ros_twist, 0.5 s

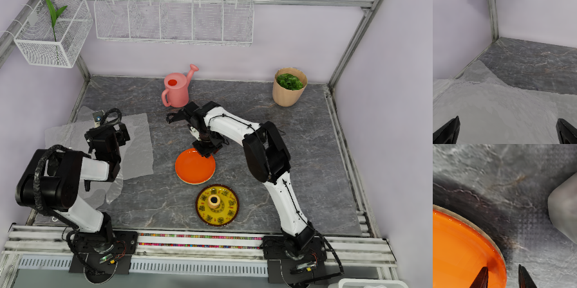R 327 -20 30, 3 -7 -100, 63 -77 7, 29. L 381 364 99, 87 39 -31, 40 -92 -4, 92. Camera -184 -35 901, 54 -1 -84, 3 -100 3

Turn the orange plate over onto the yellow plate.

right_twist: {linear: {x: 0.001, y: -0.002, z: 0.037}, angular: {x: 0.11, y: 0.07, z: 0.00}}
right_gripper: {position: 0.000}
left_twist: {linear: {x: -0.009, y: -0.027, z: 0.007}, angular: {x: 0.08, y: 0.02, z: -0.14}}
left_gripper: {position: 0.092}
